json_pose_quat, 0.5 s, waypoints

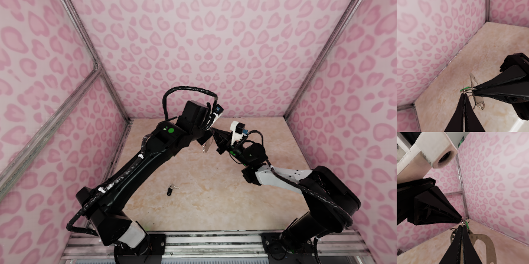R 365 -2 312, 57 75 33, 82 -54 -19, 2. L 370 29 329, 69 -38 -61, -67 -66 -35, 1. Camera -49 60 800, 64 0 -77, -1 -100 -1
{"right": {"position": [0.365, -0.002, 0.312], "rotation": [0.432, -0.542, -0.204, -0.691], "gripper": 0.002}, "left": {"position": [0.370, 0.029, 0.329], "rotation": [0.010, 0.798, -0.411, 0.440], "gripper": 0.001}}

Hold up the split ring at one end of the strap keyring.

{"right": {"position": [0.367, -0.004, 0.313], "rotation": [0.431, -0.540, -0.202, -0.694], "gripper": 0.000}, "left": {"position": [0.369, 0.027, 0.329], "rotation": [0.016, 0.797, -0.414, 0.439], "gripper": 0.000}}
